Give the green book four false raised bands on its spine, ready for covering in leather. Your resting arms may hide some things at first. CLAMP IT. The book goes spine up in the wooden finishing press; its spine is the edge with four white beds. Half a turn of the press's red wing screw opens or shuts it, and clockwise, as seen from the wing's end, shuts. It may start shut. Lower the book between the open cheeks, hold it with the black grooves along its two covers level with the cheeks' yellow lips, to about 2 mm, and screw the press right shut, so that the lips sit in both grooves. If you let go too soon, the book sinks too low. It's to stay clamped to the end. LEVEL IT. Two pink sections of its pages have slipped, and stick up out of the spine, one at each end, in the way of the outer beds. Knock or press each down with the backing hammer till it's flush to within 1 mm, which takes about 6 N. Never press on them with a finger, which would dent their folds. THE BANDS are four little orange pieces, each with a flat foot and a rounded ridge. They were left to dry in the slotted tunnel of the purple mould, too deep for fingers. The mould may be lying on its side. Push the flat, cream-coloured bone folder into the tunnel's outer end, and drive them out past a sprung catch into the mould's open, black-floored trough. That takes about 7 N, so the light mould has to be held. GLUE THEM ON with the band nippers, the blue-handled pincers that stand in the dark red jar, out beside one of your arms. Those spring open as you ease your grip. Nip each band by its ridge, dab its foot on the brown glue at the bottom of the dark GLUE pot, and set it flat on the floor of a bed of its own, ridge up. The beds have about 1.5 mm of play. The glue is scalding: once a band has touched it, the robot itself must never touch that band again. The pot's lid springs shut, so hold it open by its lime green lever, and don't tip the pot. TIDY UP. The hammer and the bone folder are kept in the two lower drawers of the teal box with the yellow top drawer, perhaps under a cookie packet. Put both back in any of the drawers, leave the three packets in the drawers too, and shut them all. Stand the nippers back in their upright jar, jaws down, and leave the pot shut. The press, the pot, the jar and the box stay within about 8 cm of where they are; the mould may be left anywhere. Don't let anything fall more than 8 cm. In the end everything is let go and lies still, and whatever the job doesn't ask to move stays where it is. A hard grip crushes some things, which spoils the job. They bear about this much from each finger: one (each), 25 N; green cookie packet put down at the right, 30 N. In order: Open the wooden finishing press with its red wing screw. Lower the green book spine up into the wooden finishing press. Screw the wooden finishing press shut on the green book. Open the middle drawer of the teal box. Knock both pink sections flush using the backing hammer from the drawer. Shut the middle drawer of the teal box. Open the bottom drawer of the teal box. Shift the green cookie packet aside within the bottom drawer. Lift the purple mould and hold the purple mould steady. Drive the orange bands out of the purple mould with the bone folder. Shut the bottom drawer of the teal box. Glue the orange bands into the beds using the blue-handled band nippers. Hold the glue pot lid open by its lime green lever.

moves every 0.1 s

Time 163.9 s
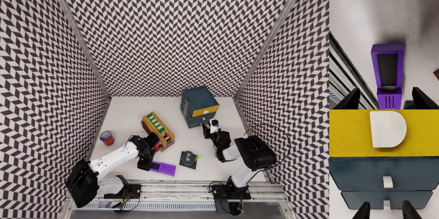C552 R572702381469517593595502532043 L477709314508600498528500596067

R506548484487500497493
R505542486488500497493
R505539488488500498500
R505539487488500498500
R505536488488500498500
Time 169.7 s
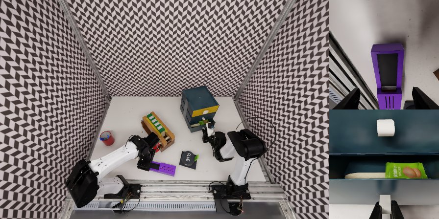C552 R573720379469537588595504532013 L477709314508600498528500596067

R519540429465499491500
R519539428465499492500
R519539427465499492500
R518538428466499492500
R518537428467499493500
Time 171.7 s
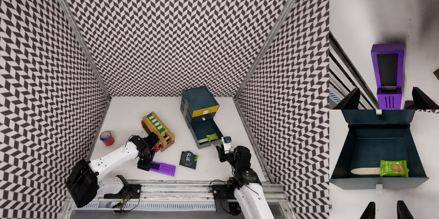C552 R587704342476554581596501528030 L477709314508600498528500596067

R498494509486502498500
R494501511476501496500
R494505511472501494500
R494499518475501493506
R493492524478501494506
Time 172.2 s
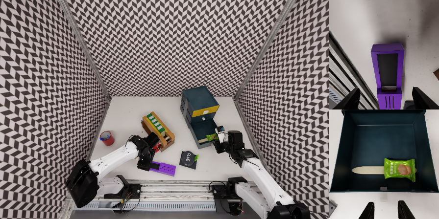C552 R582705350478578559595505530033 L477709314508600498528500596067

R494490523484501495500
R495488519490501497500
R499494506494502498500
R502498497495502499500
R503501492496502499500
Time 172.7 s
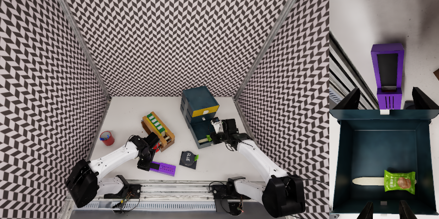C552 R580703358480584551595504530035 L477709314508600498528500596067

R503500493497502499500
R502499494
R502498495
R501498496
R501497498
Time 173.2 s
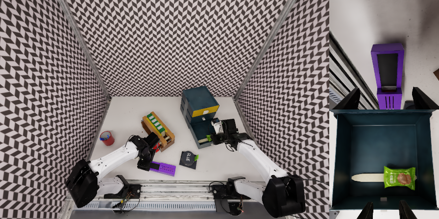C552 R581703356482586548596504528035 L477709314508600498528500596067

R501497499
R500497500
R500497500
R500498501
hold
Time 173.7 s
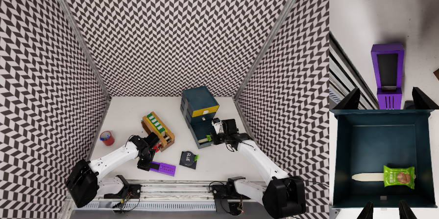C552 R581702356482585549596504528035 L477709314508600498528500596067

hold
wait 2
R497502497499484496500
R494504495499469491500
R496505496498458487506
R499509498496454485506
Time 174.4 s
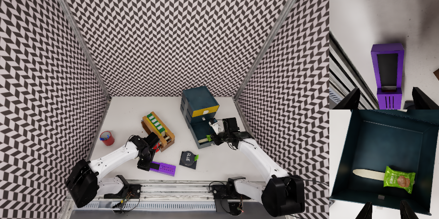C552 R580702357478587544586496550039 L477709314508600498528500596067

R502510500495452485506
R503510500494450485500
R503510499494449485506
R503510498494449485505
R503510497493449486506
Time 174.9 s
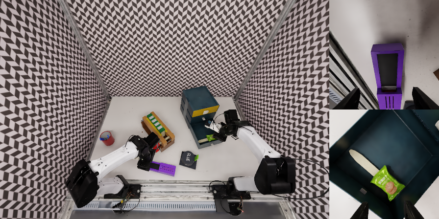C552 R581702362478593528544484588048 L477709314508600498528500596067

R504510496493449486500
R503510498492452487506
R503510499492454487500
R503510502493462489505
R502510503494469491500
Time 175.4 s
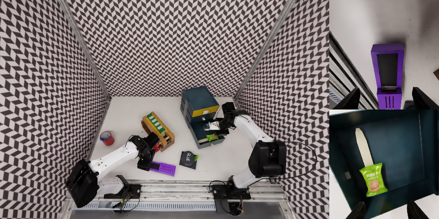C552 R581702368483597516492482598055 L477709314508600498528500596067

R501520497490479494500
R500530493487486496500
R499537488484491498500
R499537486484494499500
R499525487488496500500
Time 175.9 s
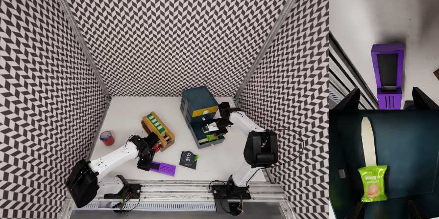C552 R581711368485599505479492597056 L477709314508600498528500596067

R499515489491497500500
R499509490493498500500
R499508489493498500500
R499510488493498500500
R499510487493498500500
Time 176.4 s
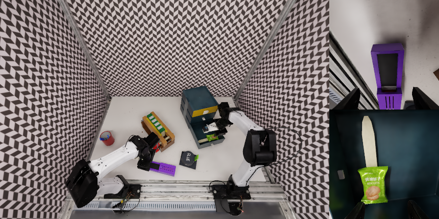C552 R581712368485599503478494597056 L477709314508600498528500596067

R499509488493498500500
R499507490495499500500
R499505493497499500500
R500502496
R500502497
